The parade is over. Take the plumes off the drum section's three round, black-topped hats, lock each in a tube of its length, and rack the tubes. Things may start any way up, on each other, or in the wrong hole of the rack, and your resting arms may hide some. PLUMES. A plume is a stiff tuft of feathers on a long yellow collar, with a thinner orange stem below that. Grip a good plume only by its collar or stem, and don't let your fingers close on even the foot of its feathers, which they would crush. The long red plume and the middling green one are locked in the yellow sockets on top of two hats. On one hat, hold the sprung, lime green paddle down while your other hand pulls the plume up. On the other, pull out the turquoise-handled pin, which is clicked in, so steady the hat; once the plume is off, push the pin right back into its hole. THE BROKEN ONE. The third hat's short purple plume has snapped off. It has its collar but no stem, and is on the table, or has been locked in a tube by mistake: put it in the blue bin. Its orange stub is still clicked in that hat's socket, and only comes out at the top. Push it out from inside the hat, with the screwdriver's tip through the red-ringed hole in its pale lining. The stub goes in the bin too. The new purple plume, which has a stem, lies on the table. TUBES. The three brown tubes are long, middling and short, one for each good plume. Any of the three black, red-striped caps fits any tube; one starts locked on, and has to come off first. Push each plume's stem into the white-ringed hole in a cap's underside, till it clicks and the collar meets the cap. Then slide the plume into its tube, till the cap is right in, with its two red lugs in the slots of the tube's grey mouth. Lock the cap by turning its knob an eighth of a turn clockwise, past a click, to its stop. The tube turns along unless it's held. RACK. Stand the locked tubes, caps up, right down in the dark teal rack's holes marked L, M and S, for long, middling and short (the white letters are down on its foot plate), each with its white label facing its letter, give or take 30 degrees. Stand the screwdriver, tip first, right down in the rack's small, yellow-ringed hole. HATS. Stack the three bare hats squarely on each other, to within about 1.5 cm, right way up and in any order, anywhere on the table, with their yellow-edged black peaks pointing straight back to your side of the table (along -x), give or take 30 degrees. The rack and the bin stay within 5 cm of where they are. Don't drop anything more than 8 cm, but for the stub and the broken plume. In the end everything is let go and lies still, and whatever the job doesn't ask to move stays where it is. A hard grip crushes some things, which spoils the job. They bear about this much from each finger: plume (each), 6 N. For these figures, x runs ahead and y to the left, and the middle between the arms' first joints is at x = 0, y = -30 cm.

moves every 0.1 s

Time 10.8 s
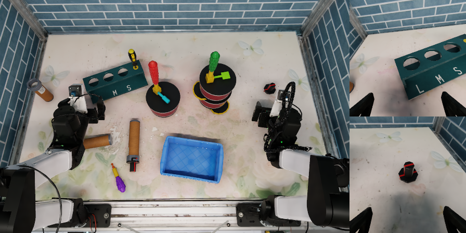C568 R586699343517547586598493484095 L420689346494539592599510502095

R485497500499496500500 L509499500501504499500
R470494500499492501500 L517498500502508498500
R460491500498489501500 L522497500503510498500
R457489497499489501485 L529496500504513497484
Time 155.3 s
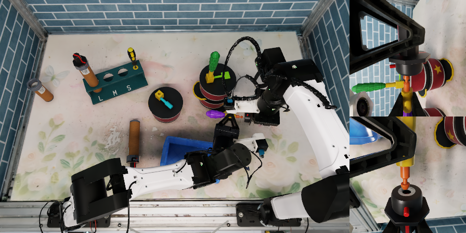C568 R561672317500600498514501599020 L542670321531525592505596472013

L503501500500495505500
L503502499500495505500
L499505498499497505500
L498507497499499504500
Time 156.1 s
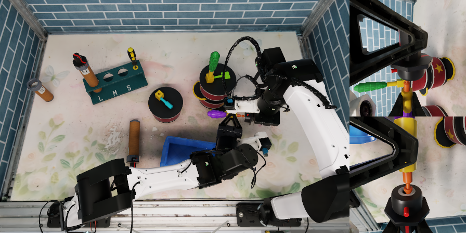C568 R561672317501600499514501599020 L543670321526526593504596472013

L499504499
L500502499
hold
hold
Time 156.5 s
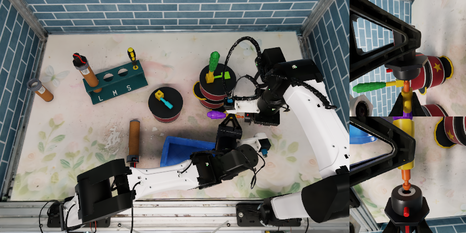C568 R561672317501600499514501599020 L543671321526527593503596472013

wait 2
R497501500
R495501501
R494501501
R493501502
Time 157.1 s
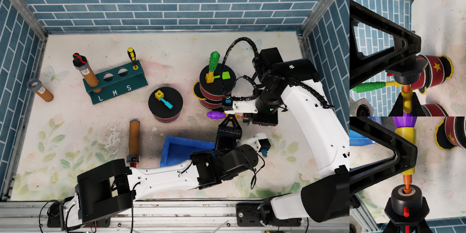C568 R559672317501600498513502599020 L542671321525527593502596472013

R492500502
R492500502
R491500501
R492500501
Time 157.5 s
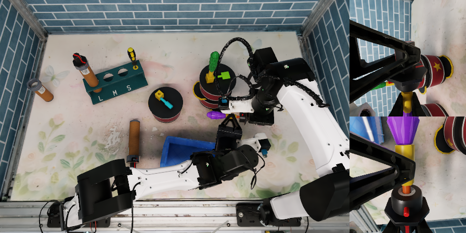C568 R557672318501600498513501599020 L542671321525527593502596472013

R492500502
R491501502
R489501502 L502499500
R488501501 L503499500
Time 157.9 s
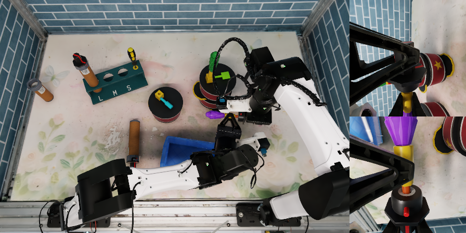C568 R556672318503600499514501599020 L541671321523526594502596472013

R489501501 L503499499
R490501500500500503490 L504499498
R493501499499500504490 L504499498
R496501499499500504490 L504499498
R497501499499500504490 L504499498
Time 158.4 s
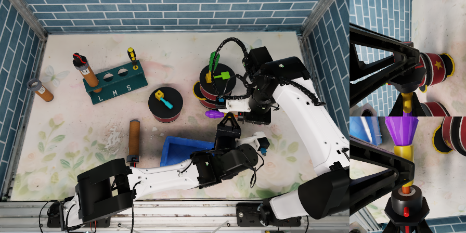C568 R556672318504600499514501599020 L542671321523527594502596472013

R496501499499500504490 L504499498
R495501500500499504490 L502498499
R494501500500499504490 L501498499
R493501500500499504490 L501498499
R493501500500499504490
R494501500500499504490
R494501500500499504490
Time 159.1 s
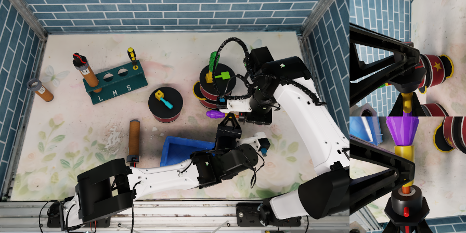C568 R556672318503600498515501599020 L542671321525527593502596472013

R494501500500499504490
R494501500500499503490
R495501500
R496501500
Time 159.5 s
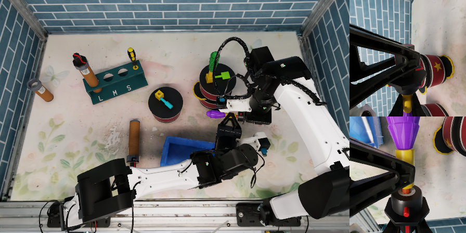C568 R556672318502600498514502599020 L542671321525527593503596472013

R497501500
R497501500
R497501499
R498501499
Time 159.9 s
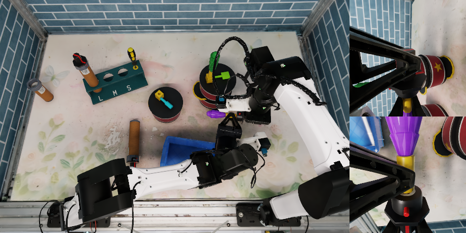C568 R555672318499600498514502599020 L542671321525526593503596472013

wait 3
L501500499
L503500499
L504500499
L505499499
L508499499
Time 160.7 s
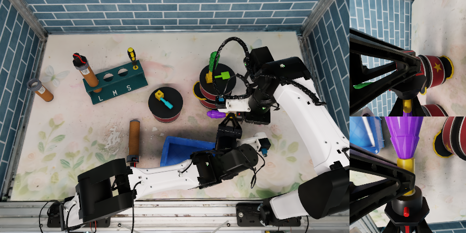C568 R555673319499600498514502599020 L543671321525526593503596472013

L511498499
R502499499 L511498499
R501499498 L509498498
R500499497 L505498498
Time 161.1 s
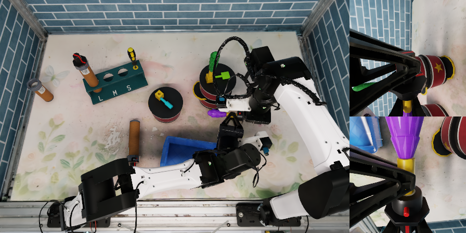C568 R555673319500600499514501599020 L543671322523526594502596473013

R499499497 L502498498
R499499497 L502498498
R500499497 L502498498
R500499497 L502499498
R500499498 L502498498
R500499498 L502499498
R500499498 L502499498
R500499498 L502499499
R500499498 L502499499
R500499498 L502499498
R500499498 L502499498499502500514
R500499498 L502500497499502500514
R500499498 L502500497499501500508
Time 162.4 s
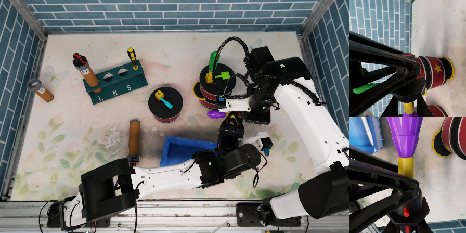C568 R555673319500600499514501599020 L544671321524526593503596472026

R500499498 L501500497
L500500497
L499499495
L498498493
L497498490
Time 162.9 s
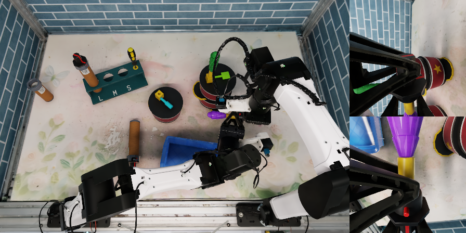C568 R555673318500600498514502599020 L544671321525526593503596472026

L496497487
L495496485
R499499504 L494495483
R499499506503501501490 L493494483
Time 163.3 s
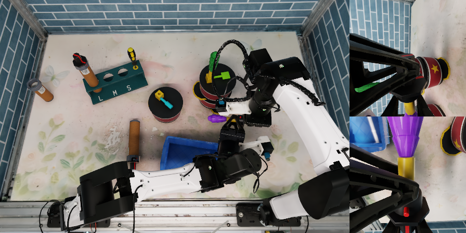C568 R555673315501600493513506599020 L544671318526527593503596472026

R499500509504501501490 L491492480
R500500511505502501490 L490491477
R501500512506502500490 L489489472
R503500511505502499490 L487489470
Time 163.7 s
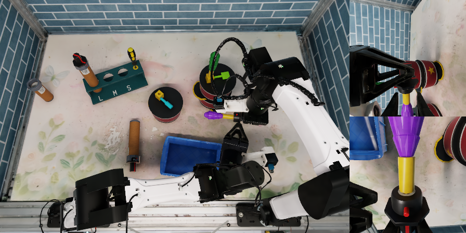C568 R552673319496600498512502599020 L547668308533526591505595470026

R509499502501502496490 L466495478501493499500
R512499496499502494490 L448502488501488497500
R512499495498501494490 L439504494502485495500
R511499495498501495490 L436500504503481492500
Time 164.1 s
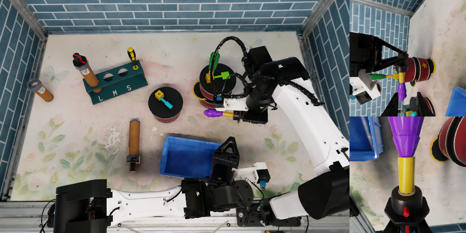C568 R553673319497600500513500599020 L539668299536526590511594468026

R509499495498501496490 L435497509504479489500
R506499496 L433497514504478489500
R504499497 L432499519505476490507
R502499499 L432500522505476491507
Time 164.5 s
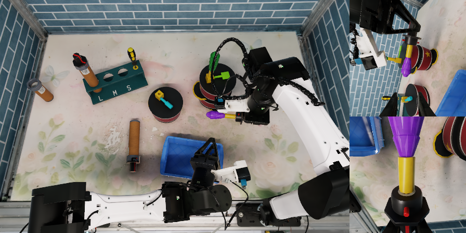C568 R554673318500600498513502599020 L525667299531522593528591469031

L432501524505475491500
L444502522505478496500
L444502523505478496505
L441504523505477496505
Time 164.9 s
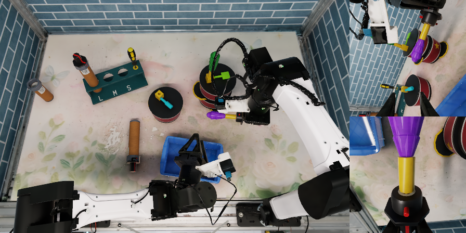C568 R555673318501600498514502599020 L515667302523519595542587473036

L435506525505476497500
L443504522505478499500
L448503519505480499505
L452504516504481500505
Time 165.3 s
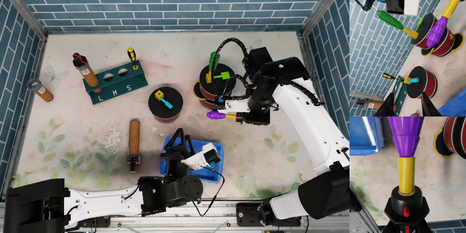C568 R555673318501600498514502599020 L505667306515516598552583479040

L453505516504481502500
L456505515504482503500
L458506513503483504500
L460506511503484505500
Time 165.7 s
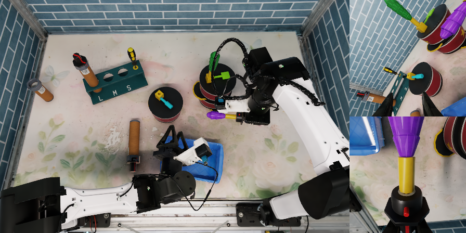C568 R555673318501600498514502599020 L499668309510514598557580482041

L462505511503484505500
L463506510503485506500
L463507510502485506500
L463507510502485507500
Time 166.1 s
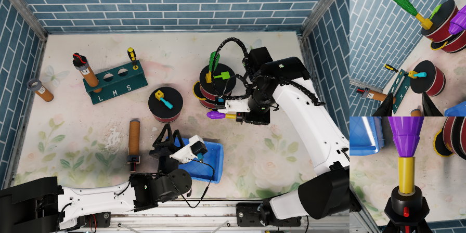C568 R555673318501600498514502599020 L496667310508514599560578484041

L466506509502485507500
L468507507502486508500
L470508506502487509500
L471508506502487510500
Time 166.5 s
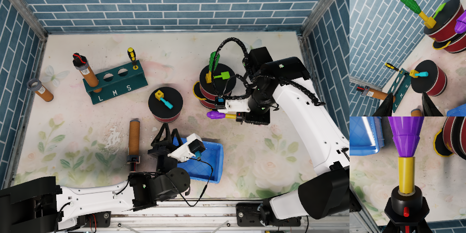C568 R555673318501600498514502599020 L495667310507513599562577486041

L471507506502487510500
L472507506502487510500
L474507505501489510500
L481506503501491509500
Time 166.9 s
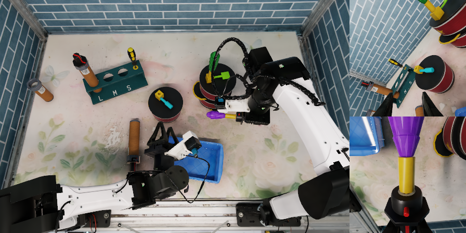C568 R555673318500600498514502599020 L491668312499512599560580490041

L487504501501494506500
L492502500500496504500
L496502500500498502500
hold
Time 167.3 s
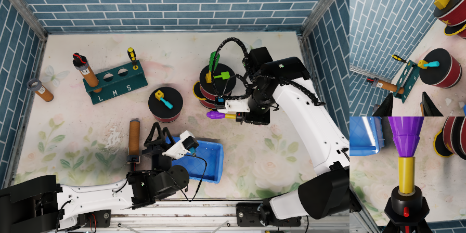C568 R555673318500600498514502599020 L488669312494512599556583493041

hold
hold
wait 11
L487502505501496497505
L473504510502492493505
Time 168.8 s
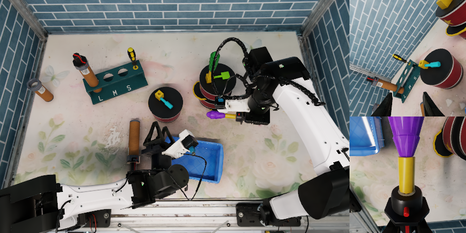C568 R555673318500600498514502599020 L487669313493511599558581495044

L461506513503489491500
L455507512504488490505
L454502511505487488505
L457500511506487487500
